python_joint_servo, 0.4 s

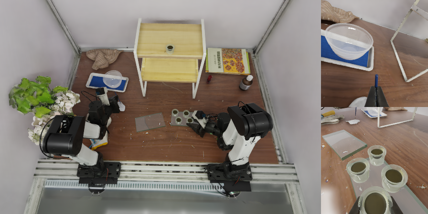R joints 11 106 6 73 -46 -20, 245 -136 26, 45 82 -34, 88 -48 -1, 33. L joints -3 89 13 56 12 -17, 356 256 76, 91 -24 -34, -13 -93 33, 2. Camera -146 -8 949, 46 3 -89, 2 -100 -2
right.servo_j([0.196, 1.857, 0.098, 1.278, -0.810, -0.351])
right.gripper.move(0.033)
left.servo_j([-0.049, 1.549, 0.224, 0.976, 0.202, -0.288])
left.gripper.move(0.002)

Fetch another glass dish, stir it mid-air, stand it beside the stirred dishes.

right.servo_j([0.196, 1.853, 0.098, 1.272, -0.810, -0.351])
right.gripper.move(0.026)
left.servo_j([-0.050, 1.616, 0.191, 1.062, 0.213, -0.271])
left.gripper.move(0.000)
